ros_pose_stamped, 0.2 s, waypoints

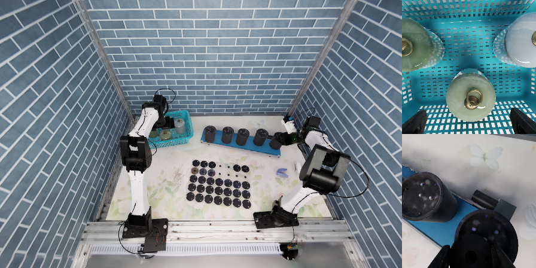R 390 -434 138, 61 21 -76, 25 -97 -7, 43. L 506 245 141, 33 3 -95, 8 -100 0, 90. Camera -154 53 883, 63 -3 -78, -6 -100 -1
right_pose: {position: {x: 0.3903, y: -0.4335, z: 0.1380}, orientation: {x: -0.932, y: -0.105, z: -0.337, w: 0.076}}
right_gripper: {position: 0.0434}
left_pose: {position: {x: 0.5057, y: 0.2446, z: 0.1408}, orientation: {x: -0.985, y: -0.041, z: -0.166, w: 0.009}}
left_gripper: {position: 0.0898}

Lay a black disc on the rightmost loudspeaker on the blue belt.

right_pose: {position: {x: 0.4071, y: -0.4418, z: 0.1563}, orientation: {x: -0.913, y: -0.126, z: -0.384, w: 0.060}}
right_gripper: {position: 0.0330}
left_pose: {position: {x: 0.5040, y: 0.2418, z: 0.1345}, orientation: {x: -0.987, y: -0.041, z: -0.154, w: 0.010}}
